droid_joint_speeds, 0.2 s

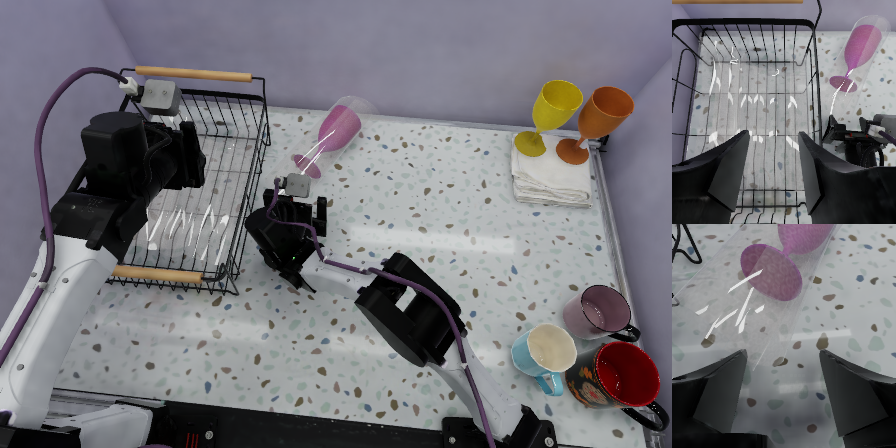R joints 51 140 96 14 59 25, 465 62 37, 94 -18 -28, -18 -98 3, 76. L joints -10 81 78 -26 -4 -2, 419 244 276, 87 -7 -49, -9 -100 -1, 49. Camera 5 -14 867, 44 1 -90, 1 -100 0

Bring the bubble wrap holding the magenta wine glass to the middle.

[-0.01, 0.00, 0.04, -0.09, -0.01, 0.04, 0.11, 0.00, 0.00, 0.00, 0.00, 0.00, 0.00, 0.43]
